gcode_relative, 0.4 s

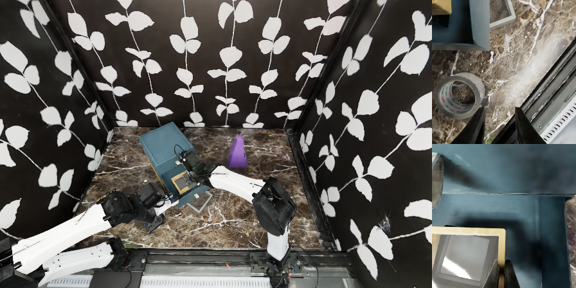R 322 44 128, 46 32 -83, 57 -82 0, 7. L 128 147 141, 19 -26 -95, -80 -60 0, 34. Camera -124 -57 904, 64 -1 -77, 1 -100 2

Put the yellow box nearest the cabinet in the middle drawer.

T1 G91 G1 X-0.2 Y0.1 Z0.3 A0.1 B-0.1 C-0.1 S34.5
T2 G91 G1 X0.0 Y0.0 Z0.0 A0.0 B0.0 C0.0 S35.3
